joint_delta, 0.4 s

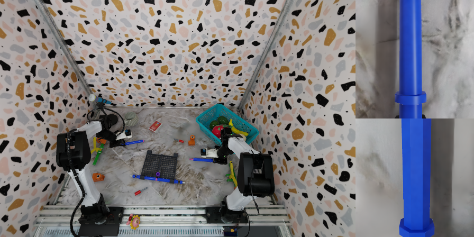R joints -4 94 55 -50 -13 -88, 272 -285 45, 3 22 -98, 100 -9 1, 15. L joints 8 119 82 -53 27 84, 388 281 37, 8 -46 -89, -97 -23 3, 15. Camera -114 -55 889, 64 -1 -76, 0 -100 1

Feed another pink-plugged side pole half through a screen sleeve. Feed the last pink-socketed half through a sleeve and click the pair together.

R609577539563500631485 L499532520425491724485
